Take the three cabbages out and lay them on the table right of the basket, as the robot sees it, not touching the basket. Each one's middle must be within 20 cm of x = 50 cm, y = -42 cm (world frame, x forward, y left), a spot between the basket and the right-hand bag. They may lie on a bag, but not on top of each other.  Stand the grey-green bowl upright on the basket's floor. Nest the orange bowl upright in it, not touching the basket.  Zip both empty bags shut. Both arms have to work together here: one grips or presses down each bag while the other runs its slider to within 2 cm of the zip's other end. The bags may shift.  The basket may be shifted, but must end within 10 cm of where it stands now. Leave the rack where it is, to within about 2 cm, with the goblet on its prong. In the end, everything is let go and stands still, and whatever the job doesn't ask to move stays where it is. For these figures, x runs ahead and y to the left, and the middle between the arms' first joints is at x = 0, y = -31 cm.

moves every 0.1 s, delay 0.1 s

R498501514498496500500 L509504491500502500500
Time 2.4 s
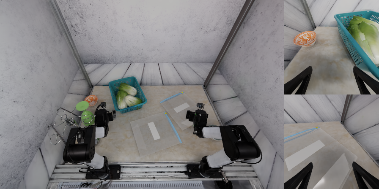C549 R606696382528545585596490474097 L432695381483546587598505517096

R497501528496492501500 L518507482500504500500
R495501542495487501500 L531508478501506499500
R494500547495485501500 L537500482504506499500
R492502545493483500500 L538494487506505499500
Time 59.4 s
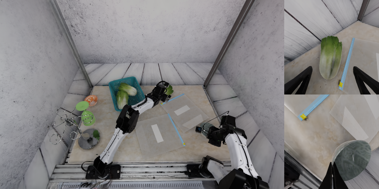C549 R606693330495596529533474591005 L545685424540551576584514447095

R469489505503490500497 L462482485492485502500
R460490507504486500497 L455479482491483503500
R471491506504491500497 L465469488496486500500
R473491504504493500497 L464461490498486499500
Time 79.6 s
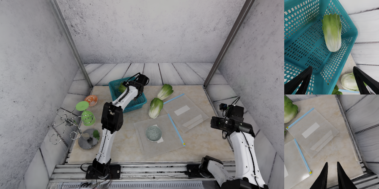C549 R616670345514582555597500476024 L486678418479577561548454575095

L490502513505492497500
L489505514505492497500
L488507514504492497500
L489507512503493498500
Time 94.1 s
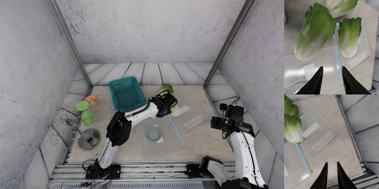C549 R616670345514582555597500476024 L539682371525586544594467511043

L478478481506500496500
L470486471504500499500
L480484478504501497500
L484483478505501496500
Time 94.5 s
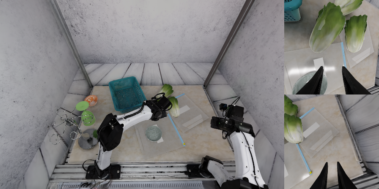C549 R616670345514582555597500476024 L530682364523587544595469511043

L481488476505500496500
L474494469504500498500
L482490477504499497500
L483490478504499496500
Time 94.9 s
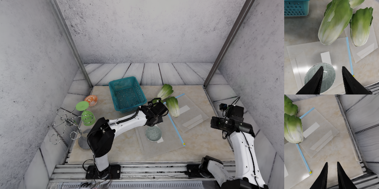C549 R616670345514582555597500476024 L523683354522587545595470510043

L481494477504499496500
L474501468503499498500
L481497477503499497500
L485495480504499496500
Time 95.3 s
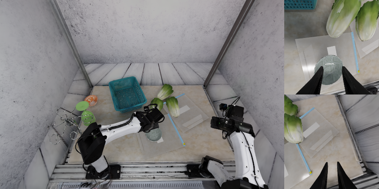C549 R616670345514582555597500476024 L517686346521587544596472509043

L486497483504498496500
L484500480503499497500
L486499482502499497500
L489497487503498497500
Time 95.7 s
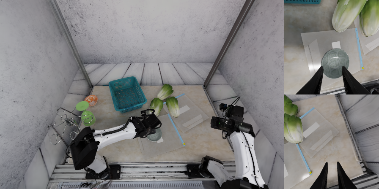C549 R616670345514582555597500476024 L512688340521587545596472509043

L491496490503498497500
L492497491503499497500
L493496492502499497500
L493496493502499497500
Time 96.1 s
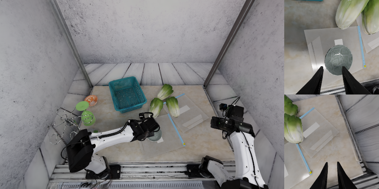C549 R616670345514582555597500476024 L510689337520587545596472510043

L494497493502499497500
L492498492502499498500
L493497492502499497500
L495496495503499497500
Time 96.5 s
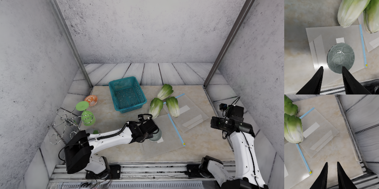C549 R616670345514582555597500476024 L509690335520587545596473510043

L496495497503499497500
L497494499502499497500
L498494499502500497500
L498494499502500497500
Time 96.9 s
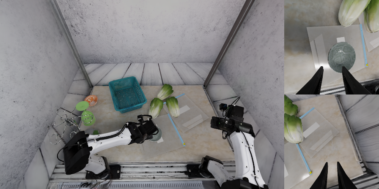C549 R616670345514582555597500476024 L508690335520587546596472510043

L498494499502500497500
L498495499502500498500
L499498499
hold
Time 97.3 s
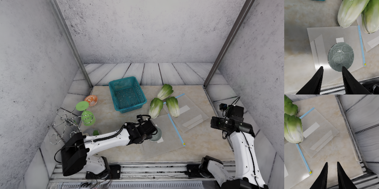C549 R616670345514582555597500476024 L508688335522585547595470509043

hold
hold
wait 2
L500507503
L501515505
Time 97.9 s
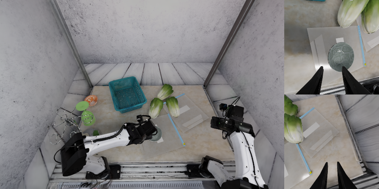C549 R616670345514582555597500476024 L508689334522585548595470509043

L502524508
L503528510
L504524510
L505520510
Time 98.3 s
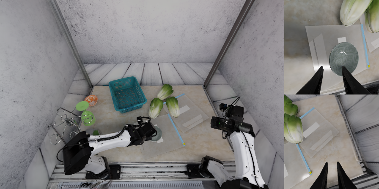C549 R616670345514582555597500476024 L508696336521585548595471510043

L506516509
L505517508
L503517506
L503513505
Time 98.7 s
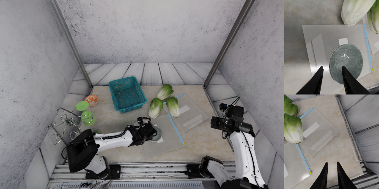C549 R616670345514582555597500476024 L509699337522585549595470510043

L503511504
L502512504
L501515504
L500516504
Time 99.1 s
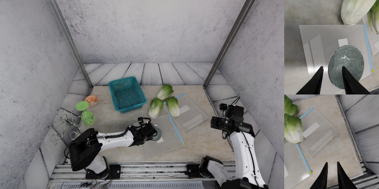C549 R616670345514582555597500476024 L510702339522584549595469510043

L500514503
L501510502
L501508501
L500508501
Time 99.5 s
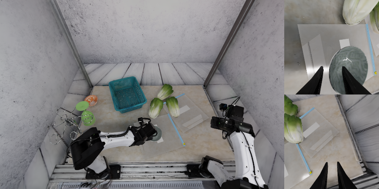C549 R616670345514582555597500476024 L510703339523584550594469510043

L500508500497501501500
L499508500497501501460
L499507499497501501460
L500503499498501500479
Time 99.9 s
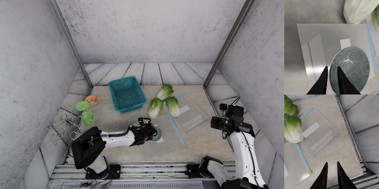C549 R616670345514582555597500476024 L510704340522585548595469510005

L500502499499501501495
L500502499499501501495
L500502499499501501495
L500502499
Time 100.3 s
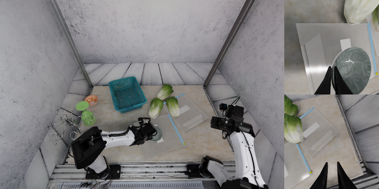C549 R616670345514582555597500476024 L510704340523585548595469510006

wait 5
L499501499
L498501499
L497489496
L496478494
L489458499500496501495
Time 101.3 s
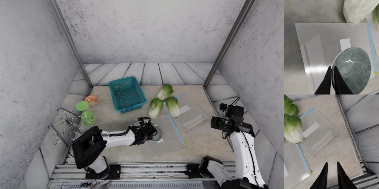C549 R616670345514582555597500476024 L509703339520587545596472510006

L482440507501493499495
L478430528504488496495
L475428547506485493495
L475441550506485494495
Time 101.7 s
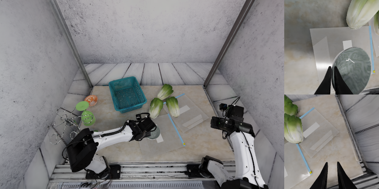C549 R616670345514582555597500476024 L501689346514588546594474521006

L477453543505488496495
L482461537505491497495
L490469528505494497495
L490469531506494496495
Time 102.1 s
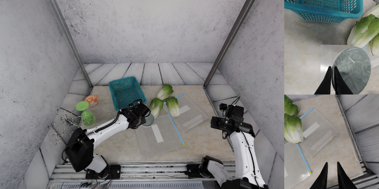C549 R616670345514582555597500476024 L494682356508589546592476531006

L488466535506493496495
L485462543507491495495
L490464537508492495495
L490465535508493495495
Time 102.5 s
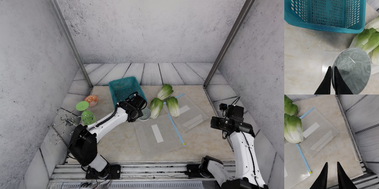C549 R616670345514582555597500476024 L488677366504589546589476539006

L488466536508493496495
L485464542508491496495
L487466537509492496495
L487466536509492496495
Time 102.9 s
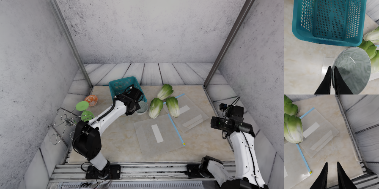C549 R616670345514582555597500476024 L483674375500589546586476545006

L486467537508492496495
L483465543508491496495
L485467537509492497495
L484469536509492497495
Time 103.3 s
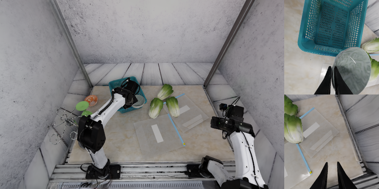C549 R616670345514582555597500476024 L477670385497589545582476552006

L484470536508492498495
L482469543509490498495
L483471537509491498495
L482474536509491498495
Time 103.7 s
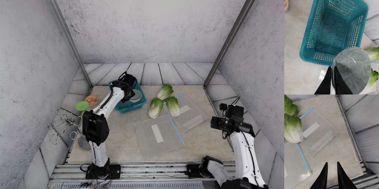C549 R616670345514582555597500476024 L472667396494589545578476558006

L480476537508491499495
L478476544509489499495
L481478536509491499495
L481487532509490499495
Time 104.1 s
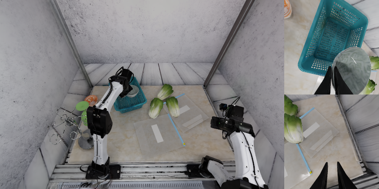C549 R616670345514582555597500476024 L467667406491589545574476563006

L482494531508489499495
L480498538509487499495
L484493532510489499495
L485499525511488500495
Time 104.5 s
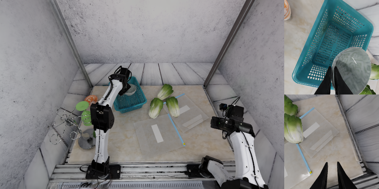C549 R616670345514582555597500476024 L463675413488590541569478568006

L490499520512489500495
L492502521513488500495
L493500521513489500495
L494496523514490500495
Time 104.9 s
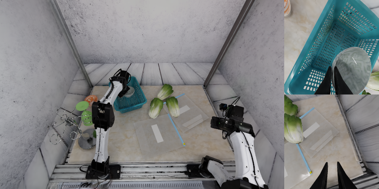C549 R616670345514582555597500476024 L461682413485591539565480573006

L494494522513490500495
L495493520513491500495
L496492518512492500495
L496491516512492500495
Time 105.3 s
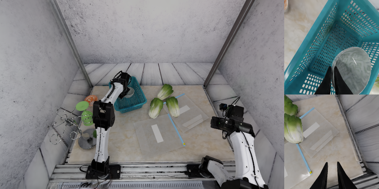C549 R616670345514582555597500476024 L460687415483590540562479576006

L496489516512493501495
L496488517512493501495
L495488516512493501495
L496486516512493501495
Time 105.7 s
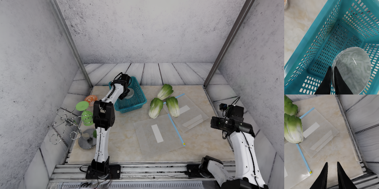C549 R616670345514582555597500476024 L460690415482590540560478577006

L496485515511494501495
L497482515511495500495
L497481516511495500495
L497481515511495500495
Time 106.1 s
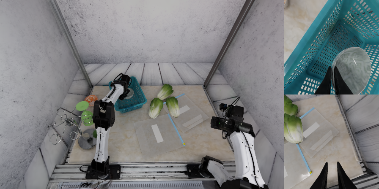C549 R616670345514582555597500476024 L460690415481590540559478577006

L497481515511495500495
L497481514510496501495
L498483511508497500495
L499486507506498500495
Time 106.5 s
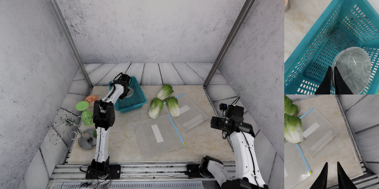C549 R616670345514582555597500476024 L459689418479587544557474578006

L501488504504499500495
L501489502503500500495
L501490501
L502490501
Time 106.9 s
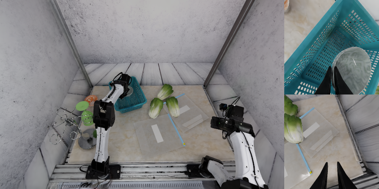C549 R616670345514582555597500476024 L458688419478586545556473578006

L502491501
L502491500
L501494499
L501495499
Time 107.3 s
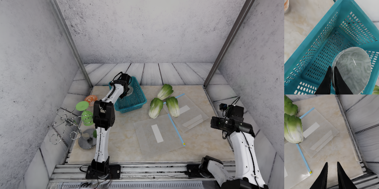C549 R616670345514582555597500476024 L459687419478586547556472578006

L501496499
L501499499
hold
hold
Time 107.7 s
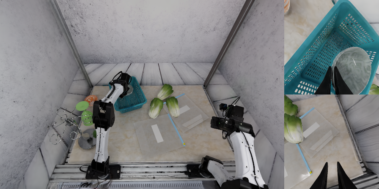C549 R616670345514582555597500476024 L459686419479585547556471578006

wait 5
L500510499
L500518500
L501529500
L501534500
L501531502
L501526504
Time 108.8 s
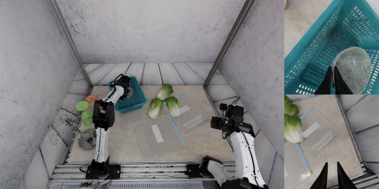C549 R616670345514582555597500476024 L459693418478586546556472578006

L501522505
L501523504
L501524502
L501522501
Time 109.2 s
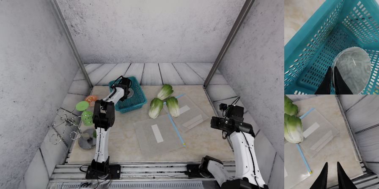C549 R616670345514582555597500476024 L459696419479585548556470577006

L500523501
L500524500
L500527499
L500528498
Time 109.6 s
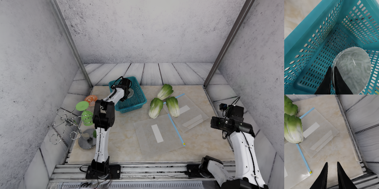C549 R616670345514582555597500476024 L459697419479585549556469577006

L500526498
L500523499
L500522499
L500522498
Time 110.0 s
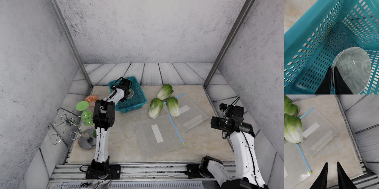C549 R616670345514582555597500476024 L459698420479584550556469577006

L500522498497500500495
L500520498497500500495
L500515498
L500506499
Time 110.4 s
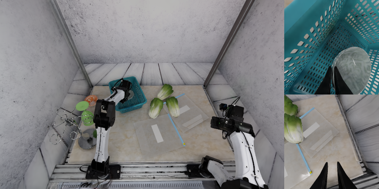C549 R616670345514582555597500476024 L459703419479585548556471577006

hold
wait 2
L500502499
L500503499
L500503499499500500514
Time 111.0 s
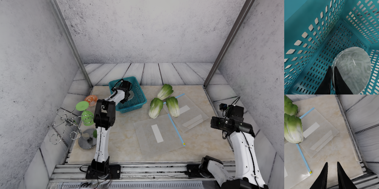C549 R616670345514582555597500476024 L459703420479585548556470577006

L500503499
L500503498
L499504496497500500491
L499504495497500500491
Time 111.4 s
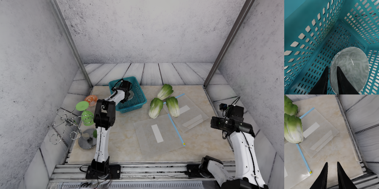C549 R616670345514582555597500476024 L459702420479584550556469577014

L499504495497500500495
L499504496
L499504496
L499503497
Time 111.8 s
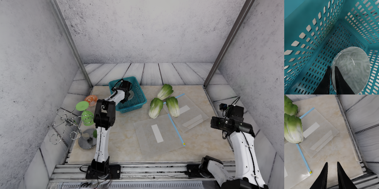C549 R616670345514582555597500476024 L459703420479585549556470577009

L499501497498500500510
L499498499499500500510
L497488497499500500511
L496477496500499500505
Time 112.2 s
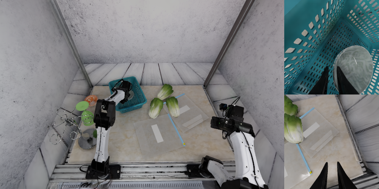C549 R616670345514582555597500476024 L459703418479586547556471577021

L494468494499503504500
L493461493499506507500
L490448491498511513525
L486435489498514517525
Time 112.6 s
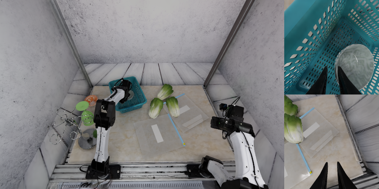C549 R616670345514582555597500476024 L458699416477588542562480575041

L482426488498516520513
L479424485497518522500
L472431482495519524500
L466439480493519525500
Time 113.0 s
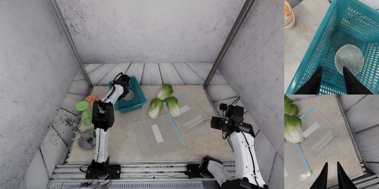C549 R616670345514582555597500476024 L455683415471585544575492565047

L457452481493518525500
L449461484493518525500
L457470488496513519500
L458482491496513519500
